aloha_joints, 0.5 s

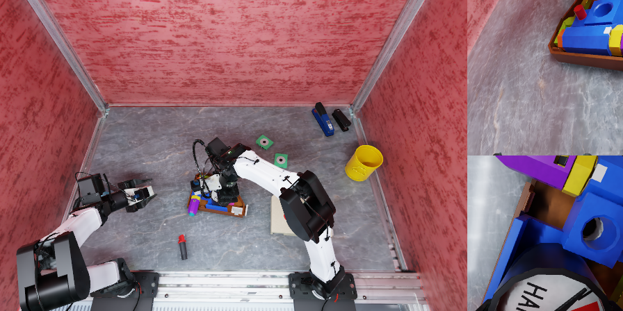R joints 43 118 93 -56 -15 -58, 281 13 71, -8 26 -96, 98 22 -2, 68. L joints 19 76 26 -3 56 85, 290 253 99, 57 -68 -46, -79 -30 -54, 52. Camera -83 -38 924, 52 1 -85, 1 -100 -1
[0.325, 1.324, 0.454, -0.051, 0.976, 1.484, 0.55, 0.749, 2.062, 1.616, -0.986, -0.264, -1.021, 0.71]

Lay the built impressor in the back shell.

[0.426, 1.269, 0.568, -0.375, 0.838, 1.197, 0.47, 0.750, 2.062, 1.616, -0.986, -0.265, -1.016, 0.28]
